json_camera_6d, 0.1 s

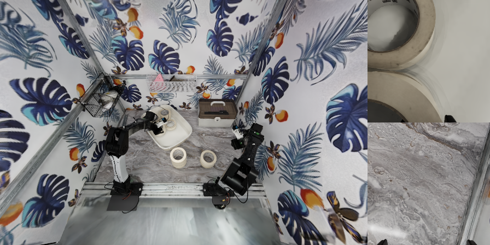R 372 146 823, 0 26 97, 96 -29 7, 64. L -190 72 1016, 46 31 83, 54 64 -54, 26. Camera 891, 0 -64 -77
{"right": {"position": [0.372, 0.146, 0.823], "rotation": [-0.297, -0.923, 0.246, 0.955, -0.287, 0.073], "gripper": 0.064}, "left": {"position": [-0.190, 0.072, 1.016], "rotation": [0.705, -0.697, -0.131, 0.537, 0.645, -0.544], "gripper": 0.026}}

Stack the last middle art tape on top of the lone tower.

{"right": {"position": [0.372, 0.146, 0.823], "rotation": [-0.297, -0.923, 0.245, 0.955, -0.287, 0.074], "gripper": 0.065}, "left": {"position": [-0.189, 0.068, 1.008], "rotation": [0.709, -0.692, -0.136, 0.529, 0.649, -0.547], "gripper": 0.000}}
